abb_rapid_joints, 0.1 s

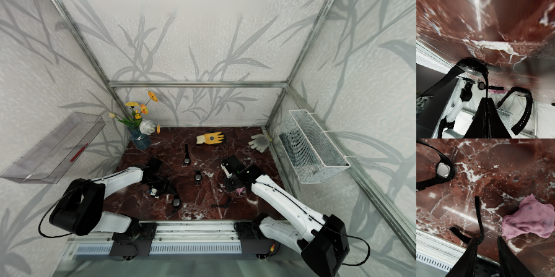R joints 35 67 50 -57 2 9, 198 -174 127, 25 14 -96, 43 -90 -2, 31. L joints -15 87 40 -44 48 -111, 173 131 65, -21 -71 -67, 96 -3 -28, 2. Camera -53 -58 800, 64 0 -77, 0 -100 0
T_ROB_R: MoveAbsJ [34.7,66.7,50.4,-57.1,1.7,8.7], vmax, fine, tool0;
T_ROB_R: g_MoveTo 31.3;
T_ROB_L: MoveAbsJ [-14.8,87.4,40.2,-43.6,47.6,-110.6], vmax, fine, tool0;
T_ROB_L: g_MoveTo 2.5;

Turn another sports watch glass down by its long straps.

T_ROB_R: g_MoveTo 31.6;
T_ROB_L: MoveAbsJ [-14.8,87.4,40.2,-43.7,47.6,-110.6], vmax, fine, tool0;
T_ROB_L: g_MoveTo 0.0;
